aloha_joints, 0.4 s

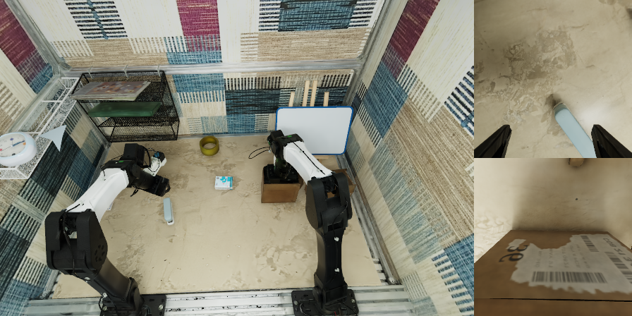R joints 14 120 103 -70 0 15, 404 -203 80, 3 0 -100, -1 -100 0, 80. L joints -2 96 75 -46 9 20, 390 266 112, 34 -17 -92, -39 -92 2, 77. Camera -108 -48 901, 62 1 -79, -2 -100 -3
[-0.030, 1.681, 1.305, -0.808, 0.165, 0.346, 0.83, 0.249, 2.094, 1.794, -1.217, 0.004, 0.259, 0.85]

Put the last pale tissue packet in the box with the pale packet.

[0.092, 1.803, 1.435, -0.778, 0.089, 0.193, 0.84, 0.251, 2.089, 1.853, -1.358, 0.003, 0.273, 0.86]
